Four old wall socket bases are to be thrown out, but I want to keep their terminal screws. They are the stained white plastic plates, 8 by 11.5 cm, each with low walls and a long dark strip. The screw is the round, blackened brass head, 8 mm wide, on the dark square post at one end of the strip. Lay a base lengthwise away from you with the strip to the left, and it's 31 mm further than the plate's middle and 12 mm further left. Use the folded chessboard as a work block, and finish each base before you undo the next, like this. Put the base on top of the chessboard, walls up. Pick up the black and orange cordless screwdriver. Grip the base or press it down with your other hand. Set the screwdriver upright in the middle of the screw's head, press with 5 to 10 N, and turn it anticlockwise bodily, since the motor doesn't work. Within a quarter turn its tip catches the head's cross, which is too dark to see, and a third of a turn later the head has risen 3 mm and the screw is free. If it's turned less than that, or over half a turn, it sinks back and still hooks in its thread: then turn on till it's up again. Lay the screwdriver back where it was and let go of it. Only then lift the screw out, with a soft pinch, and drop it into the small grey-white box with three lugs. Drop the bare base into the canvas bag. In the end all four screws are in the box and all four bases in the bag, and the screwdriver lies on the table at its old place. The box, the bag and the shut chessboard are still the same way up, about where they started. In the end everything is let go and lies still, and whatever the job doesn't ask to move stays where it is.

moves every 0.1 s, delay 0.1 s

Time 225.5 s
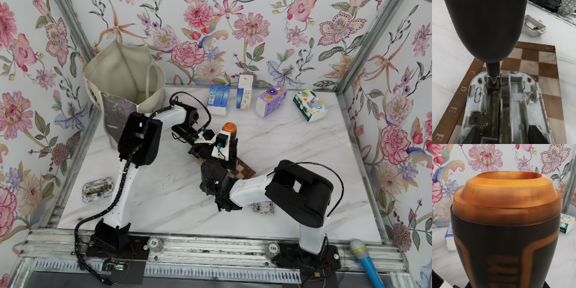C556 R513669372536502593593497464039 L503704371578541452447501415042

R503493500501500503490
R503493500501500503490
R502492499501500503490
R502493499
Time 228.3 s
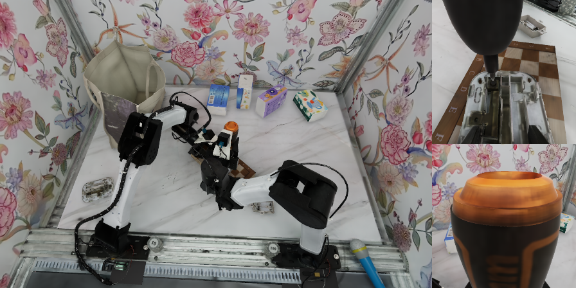C556 R514667372537502593593500463039 L503704371578541452447501415042

R499510501499500497490
R500509501499500497490
R500509500
R499509500
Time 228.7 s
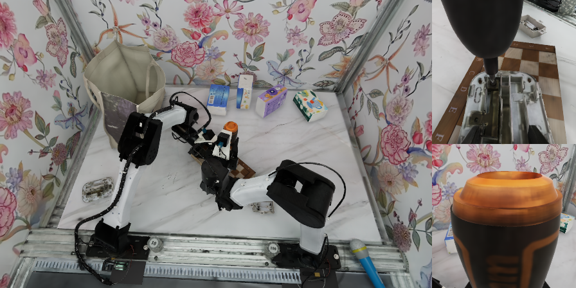C556 R513668372537501593593500463039 L503704371578541452447501415042

R499509500499500497490
R500509500498500497490
R500509501498500497490
R499509500498500497490
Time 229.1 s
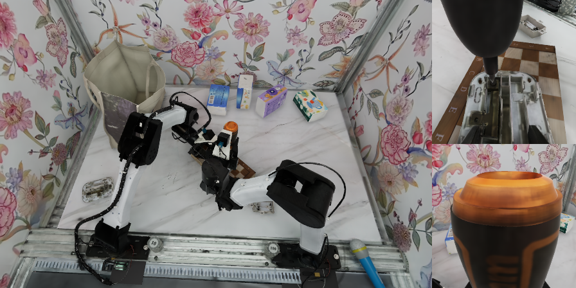C556 R513668372537501593593500463039 L503704371578541452447501415042

R499508500
R499507500
R500505500
R500503500
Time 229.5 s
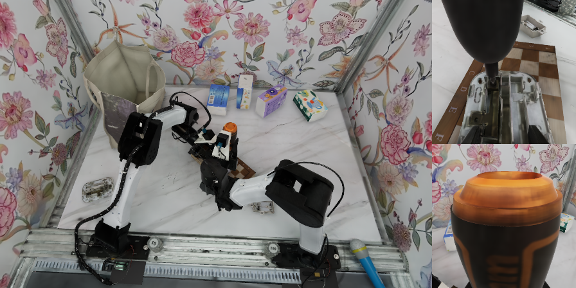C556 R513669372537502593593498463039 L503704371578541452447501415042

R500503500
R500503500
hold
hold
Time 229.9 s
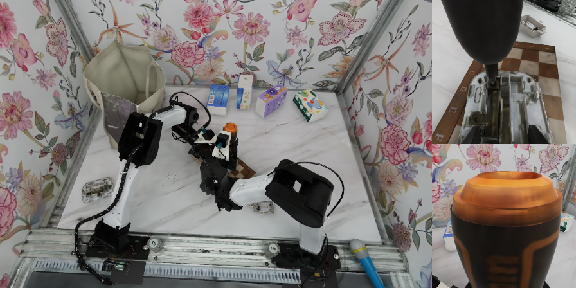C556 R513670372537502593593498463039 L503704371578541452447501415042

hold
R503508499499500497490
R505514498498500494490
R501516499497497493490
R497519500496494493490
R490520500496485492490
R484521501495475493490
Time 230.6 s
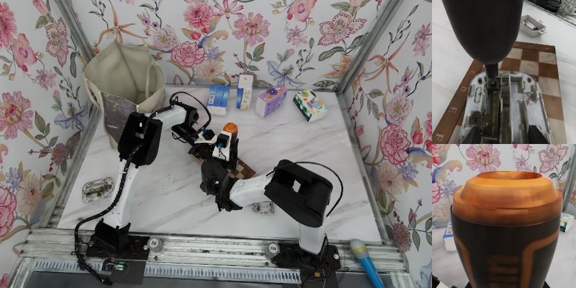C556 R513670372537502593593499463039 L503704371578541452447501415042

R483523498494463493490
R481525496493455493490
R480528492492450494490
R479530489492449494490
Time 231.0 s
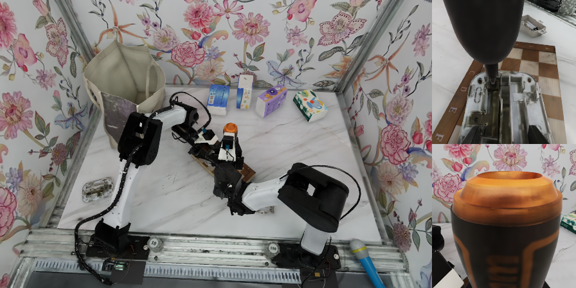C556 R512670372505502600600499495039 L503704371578541452447501415042

R478531485491448494490
R478533481490446494490
R478533477490445494490
R480533473489445495490
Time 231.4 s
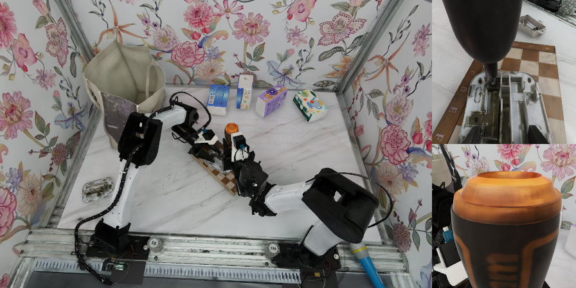C556 R510670372462501593593500538039 L503704371578541452447501415042

R481532473489446495490
R482532473489446495490
R485530472489447496490
R488527471489448497490
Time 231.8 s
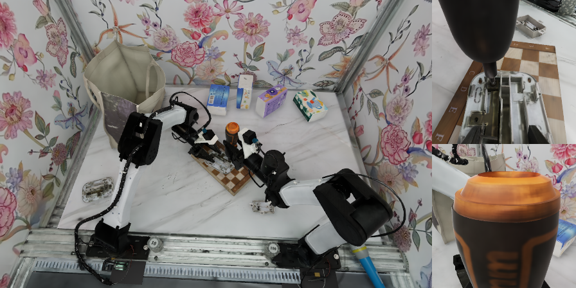C556 R509670371427501568568501573039 L503704371578541452447501415042

R492525472489449497490
R495523473490450497490
R498522474490451498490
R501520475490453498490
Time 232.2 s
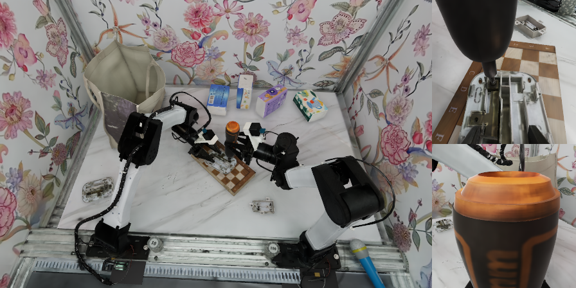C556 R509669369406501535535502594039 L503704371578541452447501415042

R502518481492457498490
R503515488494461499490
R503514493495469499490
R502514498496477499490
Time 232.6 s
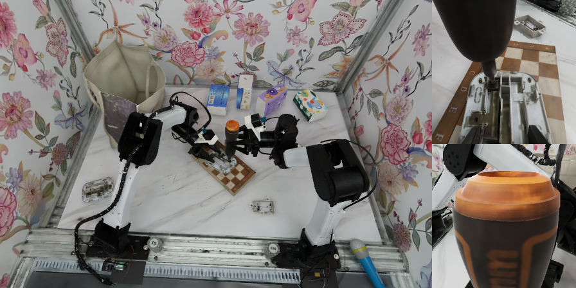C556 R508669368400501495495503600039 L503704371578541452447501415042

R502513498497487499490
R503513498497494499490
R503513499
R503512500499500499490
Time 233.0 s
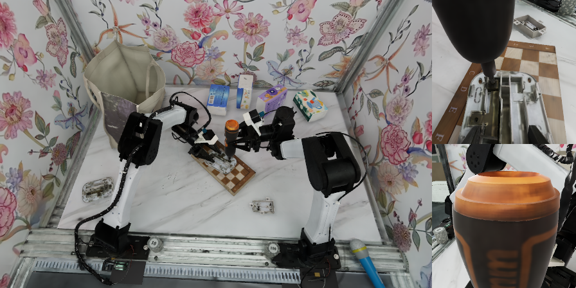C556 R508669367402501480480504598039 L503704371578541452448501415042

R503499498503501501490
R504486495508501502490
R503489496506501502490
R503492497505501501490
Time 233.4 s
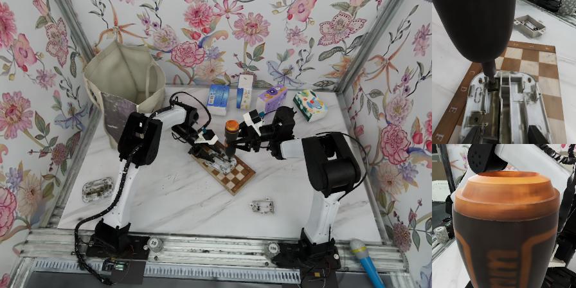C556 R509669367402501480480503598039 L503704371578541452448501415042

R503492497505501501490
R503492497505501501490
R503492497505501501490
R503492497505501501490
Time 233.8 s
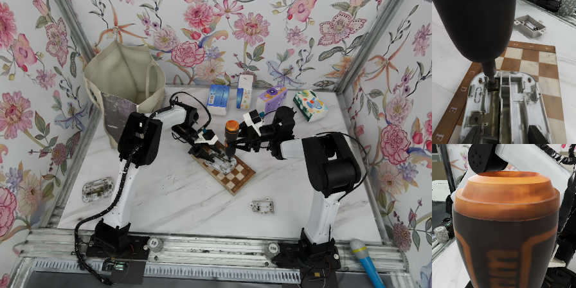C556 R509669367402501479479503598039 L503704371578541452448501415042

R503492497505501501490
R503492497505501501490
R503492498504501501490
R502492499504501501490
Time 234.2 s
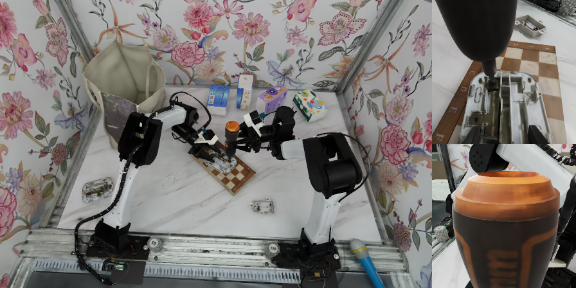C556 R509669366402501480480501598039 L503704371578541452448501415042

R502493500503501501490
R501494499
R499495499
R498497499
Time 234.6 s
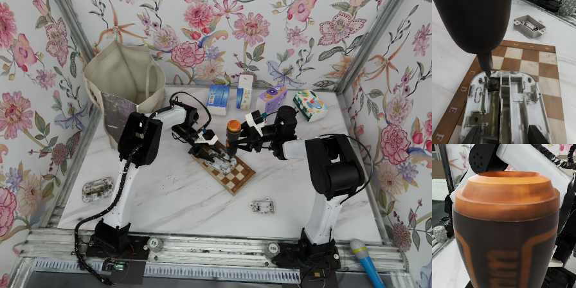C556 R510668366402501481481500598039 L503704371578541452448501415042

R498497499
R498498499
R499498500
R499499500
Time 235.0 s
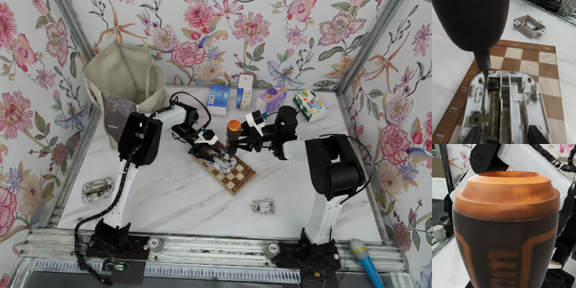C556 R510667366402501481481498598039 L503704371578541452448501415042

hold
hold
hold
hold
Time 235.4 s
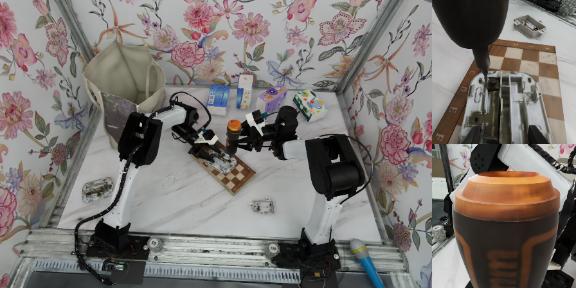C556 R510666366402501481481498598039 L503704371578541452448501415042

R503493505493506498490 L500500500500500501514
R506484509486511497490 L500500500500500501512
R522490505474522494490 L500499499499500501509
R537500501464531493490 L500499499497499502500
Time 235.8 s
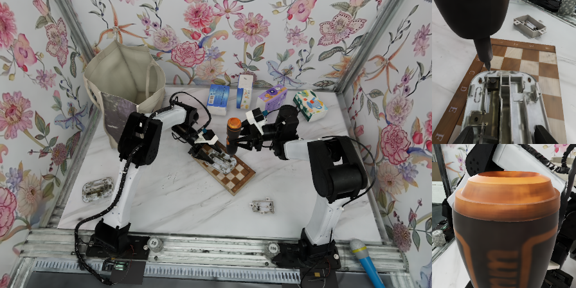C556 R510664367401501486486504599039 L503704371578541452447501415053

R550520497453539492490 L501489494493497507500
R552533498447542492490 L502480490489496512500
R551539498445542493490 L504471488484492524500
R552540496445542494490 L506463488482489535500
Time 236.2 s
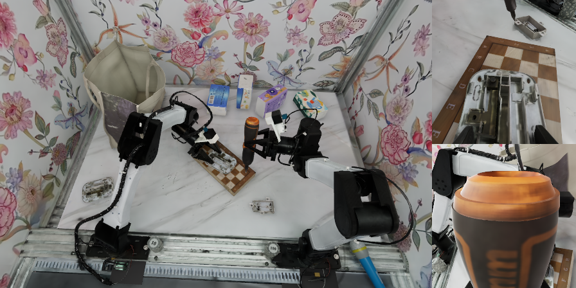C556 R525665364403509524525542587039 L502704370576543452451490414053

R553539495445543495490 L508466492482483546500
R553541492445543496490 L507473495482478554500
R553542491445543497490 L502484497483469558500
R554545489445544498490 L498492499486463560500
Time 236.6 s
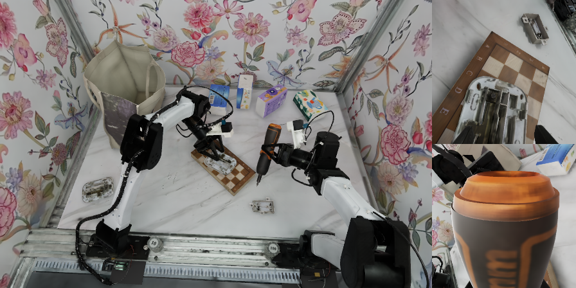C556 R544674363426534558559575531039 L507695369557569455477460411053

R556545489445545498490 L496501501491455559465
R558538491447545497490 L497505504496450557465
R560532492450545495490 L499508507504445551481
R561533491451545493490 L502507511511441546500
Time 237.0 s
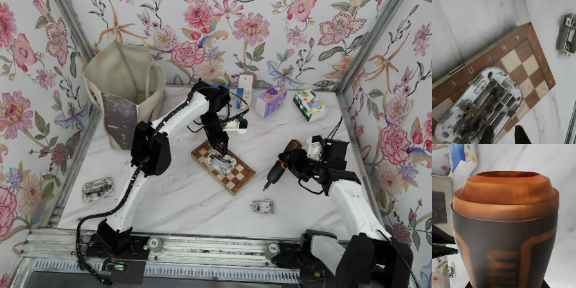C556 R559685360451564560560574470039 L509693369533589469528459413019

R561538486449545490490 L508505509517445535500
R562541482448545488490 L517502510522450524500
R559538483451541486490 L508513503517464518500
R557536485454537485490 L500519501512474513500
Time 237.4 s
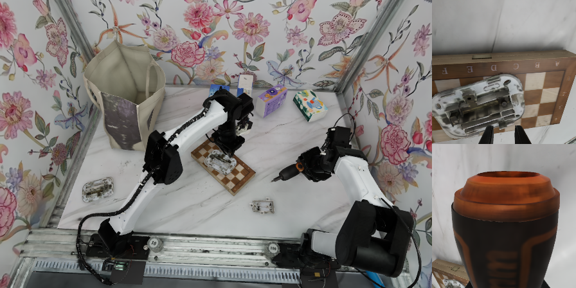C556 R580698359484593532534536413039 L514697367505600492576491436019

R544529487463527487490 L496510505509484507500
R533523488471520490490 L498495513510490501500
R518512486481511494490 L502487514510494498500
R509505486487506497490 L502487511508496498500
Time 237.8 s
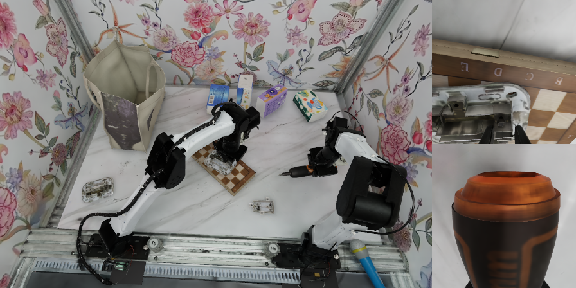C556 R591706359497600509515509402039 L512703365497600494583499444019

R504502486490503499490 L502487510507497498500
R502501488491501500490 L502486510507498497500
R501501489492501500490 L502487508506499497500
R501502490492500500490 L502488506505500497500
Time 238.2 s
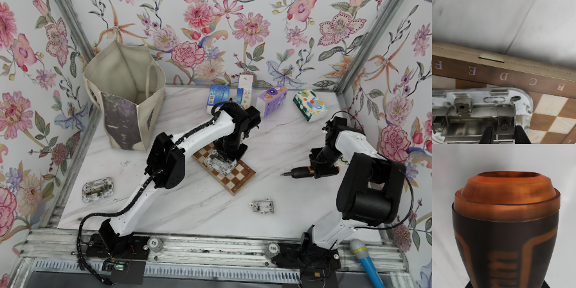C556 R593707358500600505511505401039 L512702367499600499584501446019

R501503490493500501490 L501493503
R500503491494500501490
R500501493496500501490 L499505499
R499500497 L499504499
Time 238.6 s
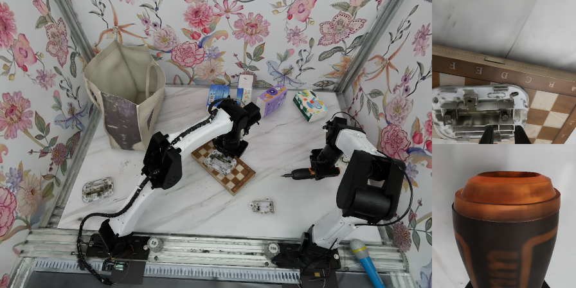C556 R593707356499600499511499401039 L513699368501600502584500446019

L500503499
L500502500
L500502500
L500502500
L500502500
L500502500
L500502500
R500505502502500500490 L501506499499498500500
R500510504503500499490 L502509499500497500500
R499515502 L502511499
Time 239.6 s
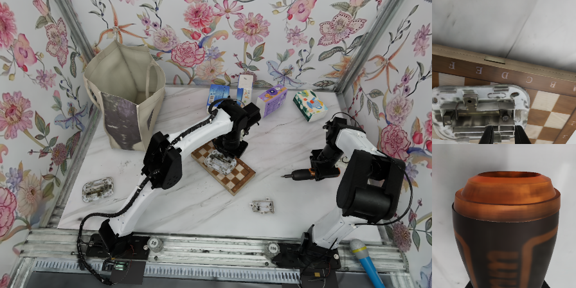C556 R593707356499600499511499401039 L513700368501600502585500447019

R498520497501500500490 L502513498
R498519494 L501510498
R499516496 L501508498500499500500
R499513497499500500490 L502504498
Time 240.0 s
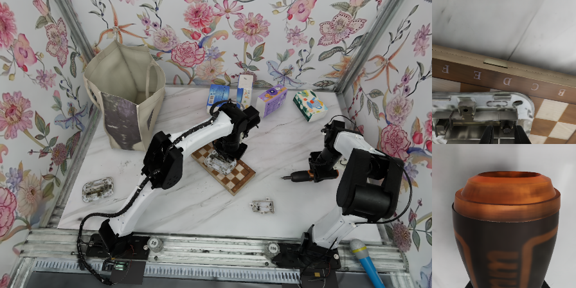C556 R593712356499600499511500401039 L512704368499600501585501448019

R498512496 L503499500
R498508495499500500523 L503499499
R499504496499500500523 L502499499
R498503492498500501521 L502498499
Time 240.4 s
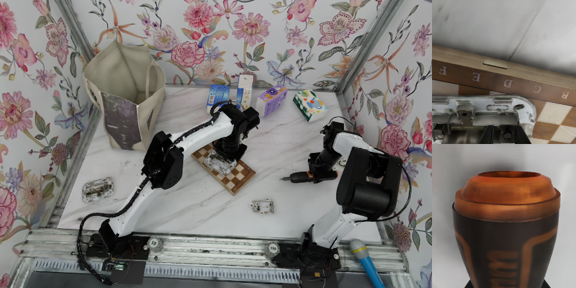C556 R593713356499600499511499401050 L512704368499600501586501448019

R497503488496500501500 L502498499
R497493488495500501500 L502499499
R496484488495500501500 L501499499
R498473493 L501499499
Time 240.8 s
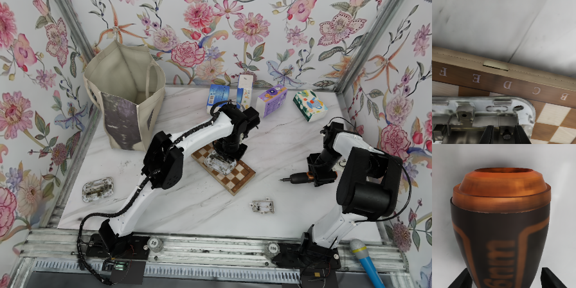C556 R593712355498600497511497401061 L513704368500600501586501449019

R499466497500500500500 L500498499
R500466499502500500500 L500497499
R499469500502500499500 L500497500
R498481497 L500498500
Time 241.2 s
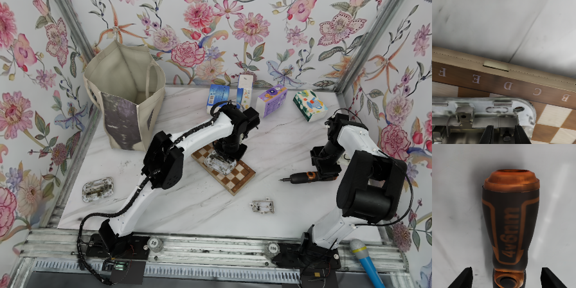C556 R594701357499600500511500401061 L512705368499600501586501449019

R498492494 L500497500
R498498491 L500497500
R498499493 L500497500
R499499494 L500498500
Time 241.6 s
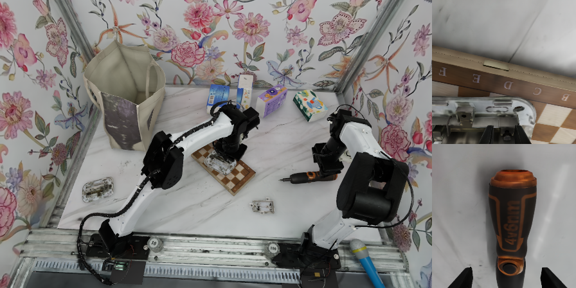C556 R594699357499600499511499401061 L512704368500600501586501449019

R499499495
R499499495
R499500496
R499502496
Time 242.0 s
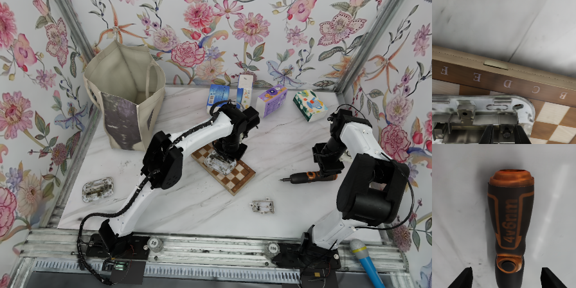C556 R594698357499600500511500401061 L512704368500600501586501449019

R498503496
R499503497
R499502499
hold
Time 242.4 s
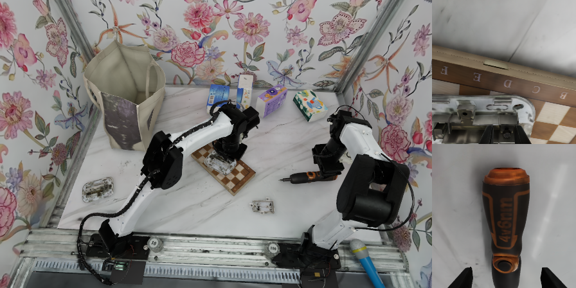C556 R593699356499600499511499401061 L512704368500600501586501449019

hold
L500500500
L501500499
L501500499500500500488
L501500499500500500488
L501500499500500500494
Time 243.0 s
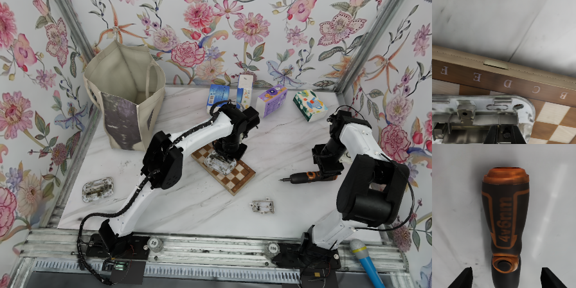C556 R593699356499600499510499401061 L512704368500600501586501449010

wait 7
L500496501
L501492501501500498500
L501487501502500498500
L502483502503500497500
L501479502503500496500
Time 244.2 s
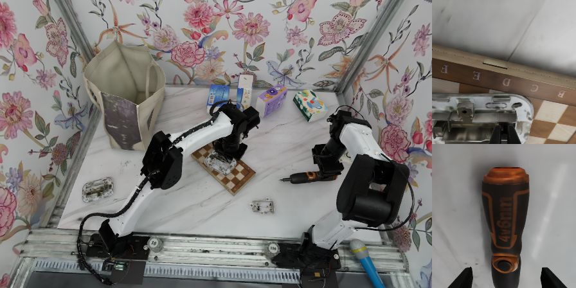C556 R593699356499600499510499401061 L513702368501600502586500449006

L501477502504500495500
L501482502503500496500
L500489501
L501497501
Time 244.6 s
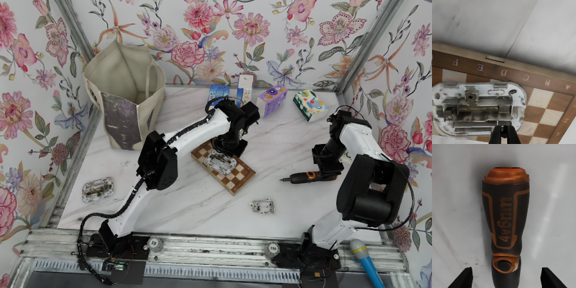C556 R593699356499600499510499401061 L513696368505600506586499449006

hold
L500502501
L500502501
hold
hold
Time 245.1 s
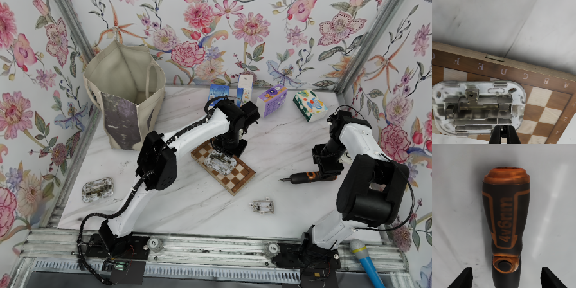C556 R593699356499600499510499401061 L513697368505600505586499449006

hold
hold
hold
hold
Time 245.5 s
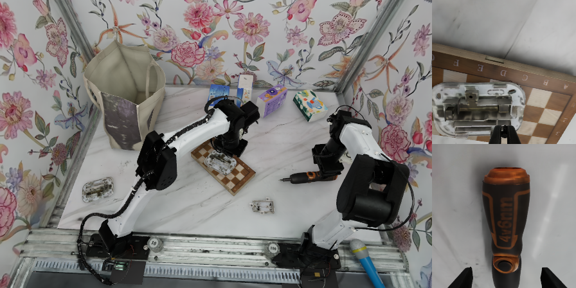C556 R593699356499600499510499401061 L513697368505600506586499449006

L512500492502504499500
L523501484504507498500
L539502461505513498500
L551502442506519498500
L559501432507521496500
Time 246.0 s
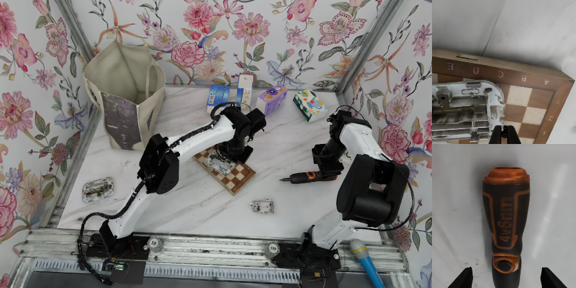C556 R593699356499600499510499401061 L522699357506600507579499439006

L562501432508521495500
L557506443508518494500
L553512451508515494500
L534522471505508497500
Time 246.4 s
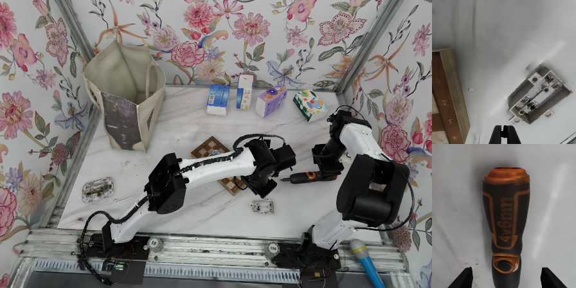C556 R593699356499600499510499401061 L538699334513599509563498422006

L517533488503503501500
L504533503502499503500
L498529508501498504500
L499522508501498504500
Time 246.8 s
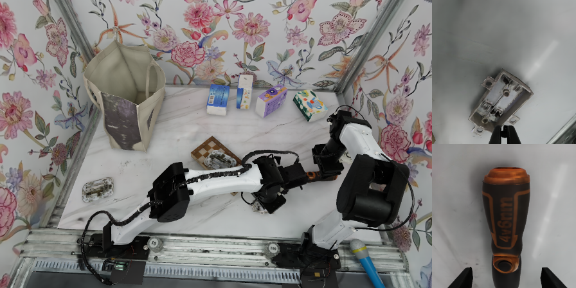C556 R593699356499600499510499401061 L543703326516598510557498418006

L501517508501498503500
L500517507501498503500
L500516507501498503500
L500512507
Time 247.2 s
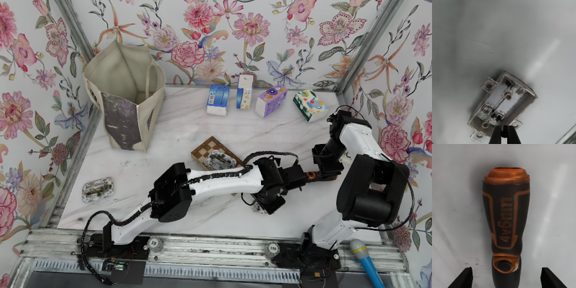C556 R593699356499600499510499401061 L543705327515598510558499418006

L501506505
L502500503
L502497501
L501498499
